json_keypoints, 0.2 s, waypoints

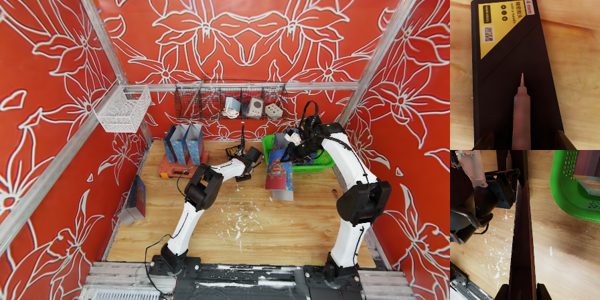R 390 -140 229, 13 52 -84, 21 -85 -49, 25. L 491 46 44, 64 11 -77, 18 -98 1, 50. Camera -151 72 881, 67 6 -74, 7 -100 -2
{"right": {"points": [373.8, -202.5, 330.6, 385.1, -120.9, 240.5, 394.4, -158.8, 218.5]}, "left": {"points": [415.2, 33.2, 135.8, 497.6, 11.6, 44.4, 485.2, 80.3, 43.7]}}

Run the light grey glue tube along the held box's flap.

{"right": {"points": [373.8, -202.5, 330.6, 385.5, -122.5, 239.6, 394.0, -157.3, 219.4]}, "left": {"points": [415.4, 36.6, 131.9, 496.7, 14.4, 39.6, 485.1, 83.6, 39.4]}}
